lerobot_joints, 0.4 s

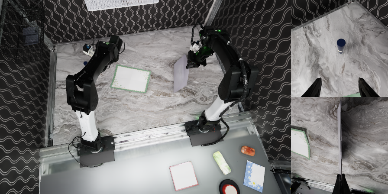R joints -5 98 85 -74 -20 10, 324 -273 144, 6 35 -94, -25 -90 -35, 1. L joints -26 118 102 -66 -44 -79, 432 234 148, 38 60 -71, 84 -54 -1, 62. Camera -111 50 889, 37 -7 -93, -18 -98 0
{"right_j1.pos": -4.8, "right_j2.pos": 98.2, "right_j3.pos": 84.6, "right_j4.pos": -74.3, "right_j5.pos": -20.5, "right_j6.pos": 10.1, "right_grip.pos": 1, "left_j1.pos": -25.8, "left_j2.pos": 117.6, "left_j3.pos": 101.7, "left_j4.pos": -66.3, "left_j5.pos": -44.5, "left_j6.pos": -78.8, "left_grip.pos": 67}

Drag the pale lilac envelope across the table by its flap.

{"right_j1.pos": -5.3, "right_j2.pos": 98.8, "right_j3.pos": 85.9, "right_j4.pos": -73.7, "right_j5.pos": -21.6, "right_j6.pos": 9.6, "right_grip.pos": 0, "left_j1.pos": -25.8, "left_j2.pos": 117.6, "left_j3.pos": 101.7, "left_j4.pos": -66.3, "left_j5.pos": -44.5, "left_j6.pos": -78.8, "left_grip.pos": 67}
